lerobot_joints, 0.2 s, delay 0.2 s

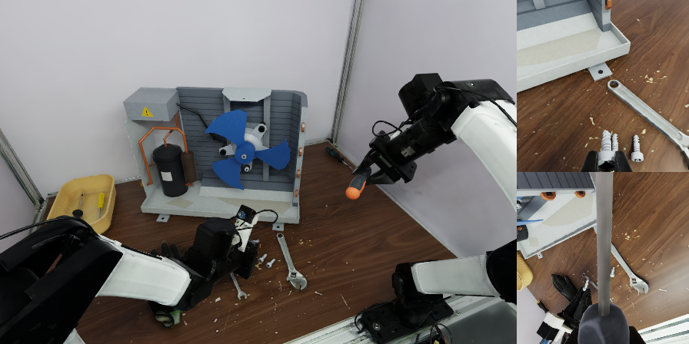R joints -13 57 76 -83 -26 47, 202 -273 277, 44 35 -83, -67 -49 -56, 24. L joints -53 91 31 33 -2 0, 247 -22 92, 54 -69 -48, -79 -61 -1, 12. Camera -191 114 657, 76 -27 -59, -34 -94 0
{"right_j1.pos": -12.6, "right_j2.pos": 57.4, "right_j3.pos": 75.7, "right_j4.pos": -82.7, "right_j5.pos": -26.3, "right_j6.pos": 47.1, "right_grip.pos": 26, "left_j1.pos": -53.4, "left_j2.pos": 90.8, "left_j3.pos": 30.9, "left_j4.pos": 32.5, "left_j5.pos": -2.4, "left_j6.pos": -0.4, "left_grip.pos": 13}

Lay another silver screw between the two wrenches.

{"right_j1.pos": -12.6, "right_j2.pos": 57.4, "right_j3.pos": 75.7, "right_j4.pos": -82.7, "right_j5.pos": -26.3, "right_j6.pos": 47.1, "right_grip.pos": 0, "left_j1.pos": -52.8, "left_j2.pos": 94.1, "left_j3.pos": 26.3, "left_j4.pos": 36.4, "left_j5.pos": 1.5, "left_j6.pos": 1.6, "left_grip.pos": 8}
